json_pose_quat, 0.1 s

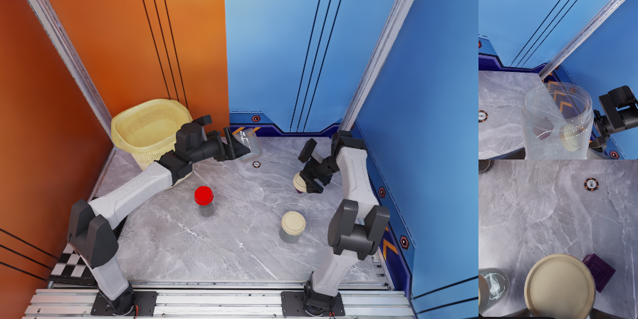R 360 -342 154, 25 43 -87, 87 -50 1, 69. L 399 -72 291, 56 -80 -20, -52 -54 67, 70. Camera -126 -67 881, 64 0 -77, 0 -100 0
{"right": {"position": [0.360, -0.342, 0.154], "rotation": [0.126, -0.835, -0.486, -0.226], "gripper": 0.069}, "left": {"position": [0.399, -0.072, 0.291], "rotation": [0.475, 0.772, -0.081, 0.415], "gripper": 0.070}}

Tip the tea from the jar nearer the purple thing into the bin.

{"right": {"gripper": 0.059}, "left": {"position": [0.385, -0.098, 0.285], "rotation": [0.480, 0.722, -0.116, 0.484], "gripper": 0.059}}
